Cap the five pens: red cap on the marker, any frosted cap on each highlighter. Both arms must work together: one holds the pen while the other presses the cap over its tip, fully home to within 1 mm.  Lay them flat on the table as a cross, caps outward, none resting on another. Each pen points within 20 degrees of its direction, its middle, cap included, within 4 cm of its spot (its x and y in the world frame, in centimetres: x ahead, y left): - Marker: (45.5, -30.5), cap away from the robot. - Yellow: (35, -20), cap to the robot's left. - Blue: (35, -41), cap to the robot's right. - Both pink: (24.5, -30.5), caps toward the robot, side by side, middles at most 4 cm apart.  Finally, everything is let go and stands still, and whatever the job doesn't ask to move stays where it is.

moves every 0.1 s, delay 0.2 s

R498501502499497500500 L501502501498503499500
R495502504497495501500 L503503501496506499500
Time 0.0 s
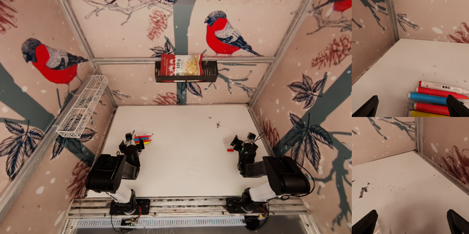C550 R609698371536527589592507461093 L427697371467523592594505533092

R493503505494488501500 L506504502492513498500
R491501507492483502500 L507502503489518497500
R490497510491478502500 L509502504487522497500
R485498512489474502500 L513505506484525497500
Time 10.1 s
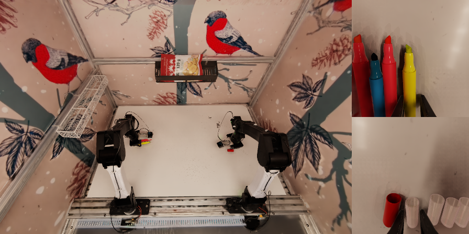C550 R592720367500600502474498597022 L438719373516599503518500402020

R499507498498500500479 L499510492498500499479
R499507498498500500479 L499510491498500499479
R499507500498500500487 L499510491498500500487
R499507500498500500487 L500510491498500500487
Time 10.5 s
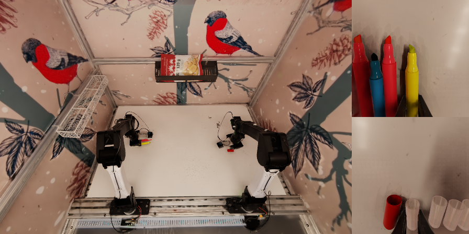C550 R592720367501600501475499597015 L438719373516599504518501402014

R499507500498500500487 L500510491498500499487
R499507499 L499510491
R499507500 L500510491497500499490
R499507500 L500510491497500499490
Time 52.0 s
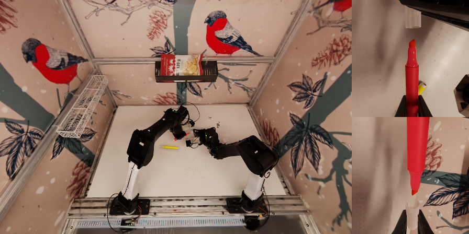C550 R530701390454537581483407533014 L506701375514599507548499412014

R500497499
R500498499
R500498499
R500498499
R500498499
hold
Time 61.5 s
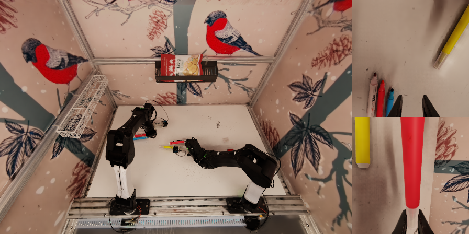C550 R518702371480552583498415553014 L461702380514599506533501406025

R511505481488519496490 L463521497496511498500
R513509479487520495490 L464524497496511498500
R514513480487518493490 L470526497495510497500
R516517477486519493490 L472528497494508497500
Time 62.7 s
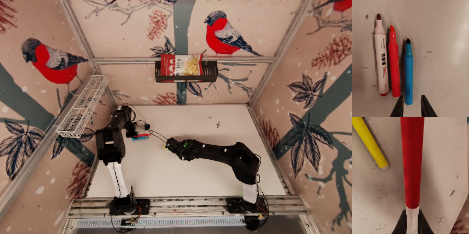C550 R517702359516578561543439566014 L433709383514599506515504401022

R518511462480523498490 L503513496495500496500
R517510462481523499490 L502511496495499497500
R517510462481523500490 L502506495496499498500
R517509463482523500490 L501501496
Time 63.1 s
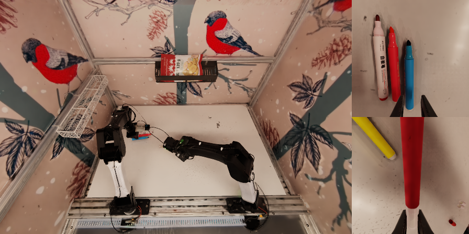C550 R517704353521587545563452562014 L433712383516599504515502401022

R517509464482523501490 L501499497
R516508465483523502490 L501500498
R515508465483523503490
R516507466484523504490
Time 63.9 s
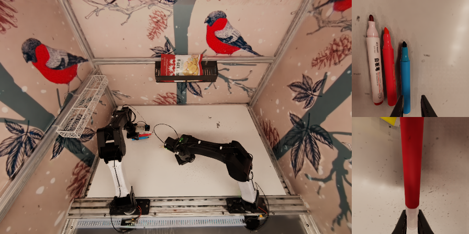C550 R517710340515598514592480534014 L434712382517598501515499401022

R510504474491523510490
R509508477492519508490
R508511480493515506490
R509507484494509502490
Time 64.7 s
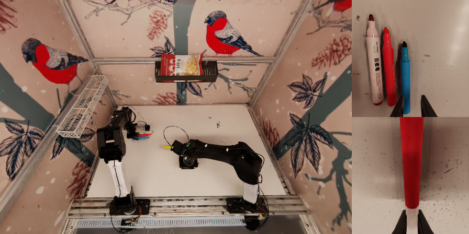C550 R516715331498600503600501503014 L434712382517598501515499401022

R515508488495499495490
R515508489495499495490
R516510488495499494490
R518510488495499493490
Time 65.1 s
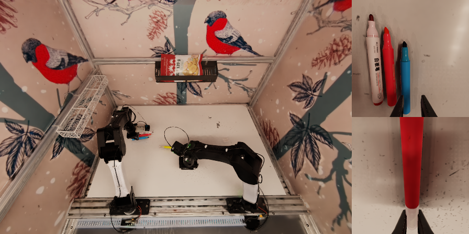C550 R516717331497600503600503501014 L434712382517598501515499401022

R518509488495499493490
R518507488495498493490
R518507487495498493490
R519507487494498492490
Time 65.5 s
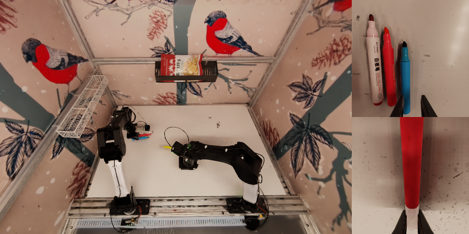C550 R516718332495600504600505501014 L434712382517598501515499401022

R519506487494498492490
R516505489495499493490
R514504490496499494490
R510503493497499496490
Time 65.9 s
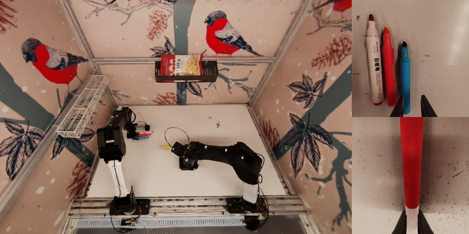C550 R517719331497600503600503501014 L434712382517598501515499401022

R506501496498499497490
R502500499
hold
hold
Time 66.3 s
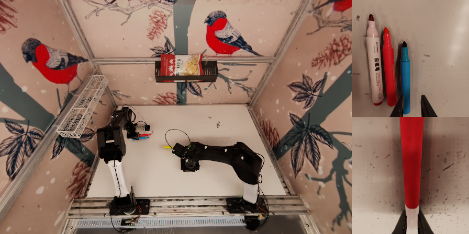C550 R520720329501600499600499502014 L434712382517598501515499401022

R498500502
R498500502
R498500501
R498500501
R498500501
R498500501
R498500501
R498500501501500501521
R498500501501500501521
R498500501500500501517
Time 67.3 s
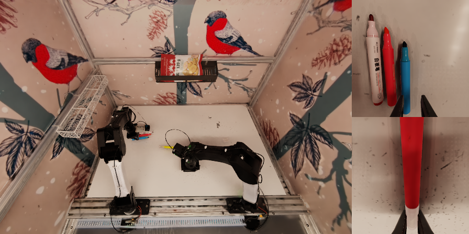C550 R520720328502600499600498502016 L434713382517598501515499401022

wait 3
R499496500
R499492501
R499484501
R500477501
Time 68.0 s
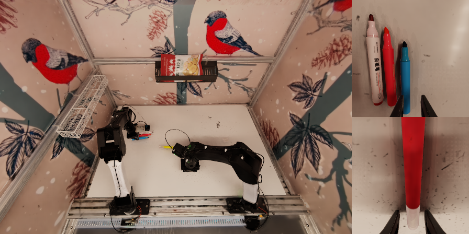C550 R520720329502600499600498502034 L434713382517598501515499401022

R503468501500496500500
R507461500500492499500
R518462506500485500500
R528465513500479501500
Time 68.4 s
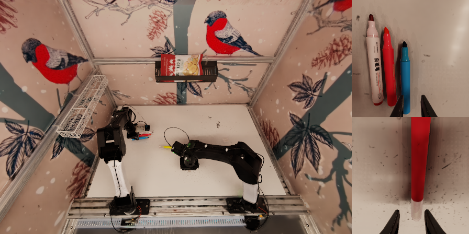C550 R519716330501600499600499504034 L434713382517598501515499401022

R537475518500475500500
R540484518500471500500
R540491516500468499500
R541494514500467499500
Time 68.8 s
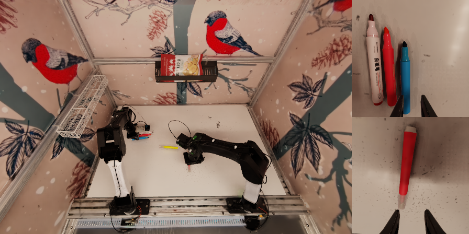C550 R525708336500600499598500520034 L434713382517599501515499401022

R539494516500467500500
R539494516501466500500
R537493517501466501500
R537494517501465501500
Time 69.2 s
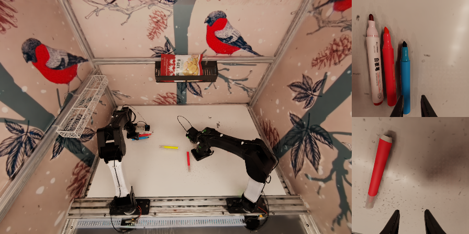C550 R537708343501600498589500546034 L434713382517599501515499401022

R536493518502466501495
R536494518501466501495
R535494517501465501495
R535494517502465501500
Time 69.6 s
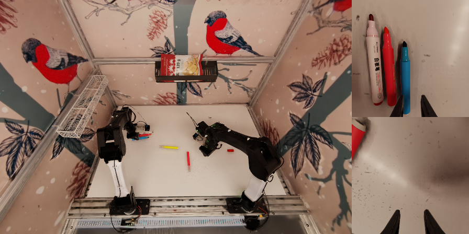C550 R549709351501600498572501569031 L434713382517599501515499401022

R534494518502465501500
R533495519502466500500
R533495520501466500495
R532495523501466500495
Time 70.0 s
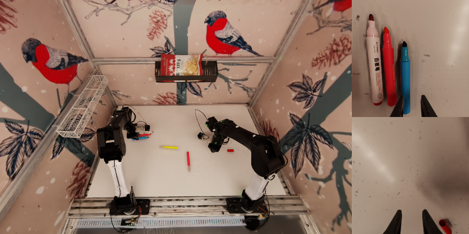C550 R561709357501600498549501587028 L434713382517599501515499401022

R533498523500466500495
R533501520499466499500
R533503518499466499500
R531504517499467499500
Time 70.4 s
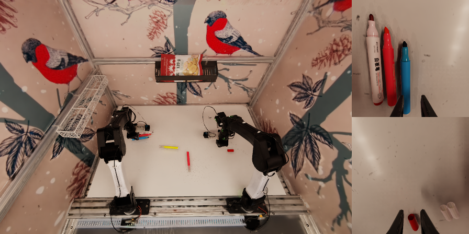C550 R572708366500600500522500598022 L434713382517599501515499401022

R522502511499474499500
R519502509499478499500
R516502508500481499500
R517502509500483499500
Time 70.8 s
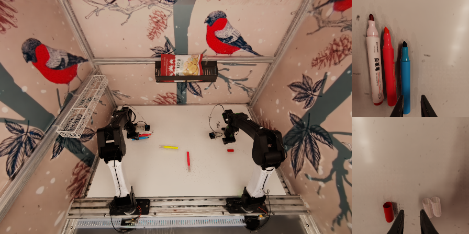C550 R581710372500600499496501600022 L434713382517599501515499401022

R516502508499486499500
R513501506499490499500
R510500504499493499500
R509500502499495499500
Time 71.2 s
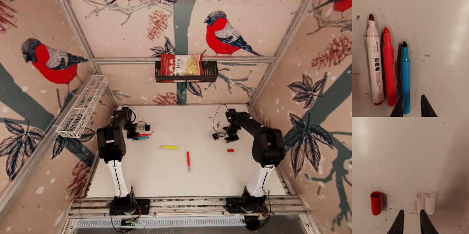C550 R586712375500600500481500598022 L434713382517599501515499401022

R509500502499496499500
R509500502
R509500502
R507500501
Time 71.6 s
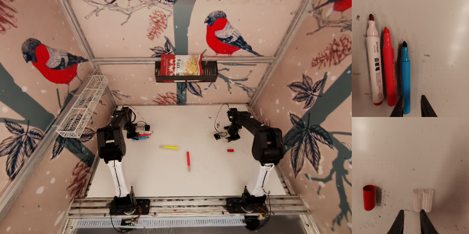C550 R588713377500600500476500597022 L434713382517599501515499401022

R505499500
R503498498
R502498498
R502498497
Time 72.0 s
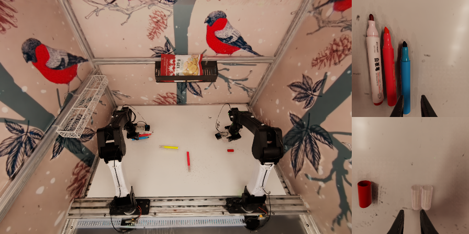C550 R590713378500600500475500597022 L434713382517599501515499401022

R502498497
R502498497
R501498497
R501498497
R501498497
R500499498
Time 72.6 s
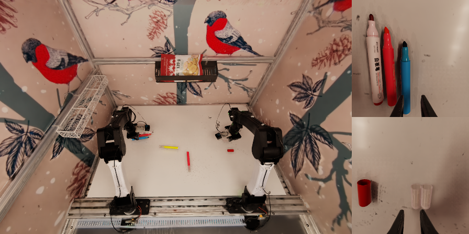C550 R590713378501600500475500597022 L434713382517599501515499401022

hold
hold
hold
hold
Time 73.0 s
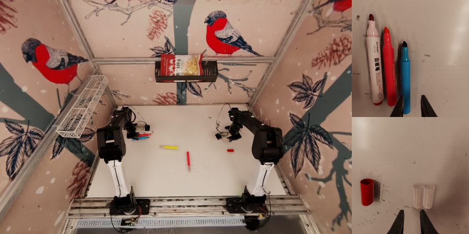C550 R590713377501600499475502597022 L434713382517599501515499401022

R499501501 L499501501
R499504501501499501500 L499502503
R499508501 L499503505500501500500
R499512501 L499503506
R499516499 L500506504
R499520497 L500509501
R499522496 L500512500
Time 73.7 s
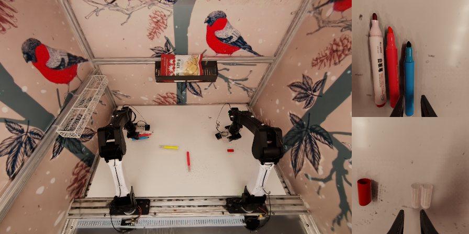C550 R590713378501600500474500597022 L433714384517599501515499401022

R500523496 L500515498
R500522496 L501517495
R500521496 L501518493
R500522493 L501515494
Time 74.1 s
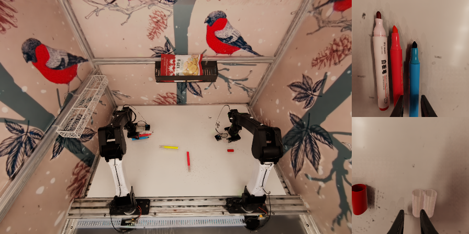C550 R590717378501600501474499597022 L433716385517599503515500401022

R500519492497500501500 L501514495
R499513495 L501514495
R499509497 L501515494
R499509497 L501512494
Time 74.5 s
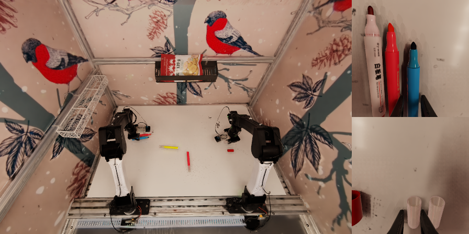C550 R591720377501600500474500597022 L433719385517599503515500401022

R499509497 L501511493
R499509497499500501479 L501511493498501500478
R499509497499500501479 L501511493498501500478
R499509497499500501487 L501511493498501500487
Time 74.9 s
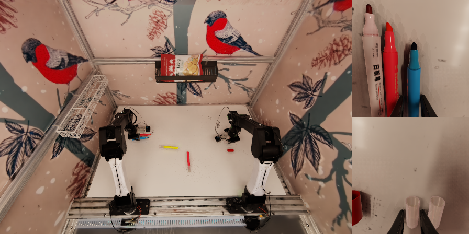C550 R591720377501600500474500597018 L433719385517599503515501401018

R499509496499500501487 L501511493498501500487
R499509496498500501487 L501511493498501500487
R499509496 L500511492
R499509496 L500511492
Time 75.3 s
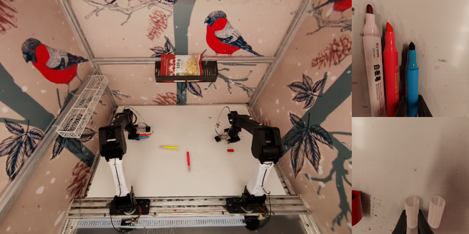C550 R591720377501600501474499597014 L433719385517599504515501401014

R499509497 L501511492
R499509497 L501511492497501500490
R499509497 L501511492497501500490
R499509497 L501511492497501500490
R498509497 L501511492
R499509497 L500511492
R499509497 L500511492
R499509497 L500511492
R499509497 L501511492
R499509497 L501511492
R499509497 L501511492
R500496499 L501497496
R500482501 L501483501
R500470501 L504467502
R499460503500499501490 L507452501
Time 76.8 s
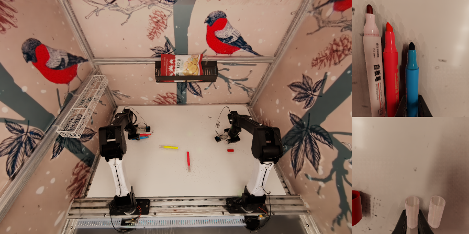C550 R591720377501600501474500597014 L433719385517599503515501401014

R493462502503499501490 L522459492498499499490
R487465500505498502490 L536469485497498499490
R483465501508498503490 L544475482497497499490
R477468505513498505490 L546476482499494499490
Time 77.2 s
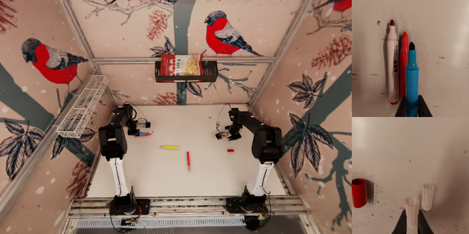C550 R591714379501600500474500597014 L436711388517599503515501401014

R470474506516497506490 L544477484500491500490
R468481507518497507490 L542479486501490500490
R467483511520497508490 L542480490502488500490
R467482516522498508490 L542482491503487500490
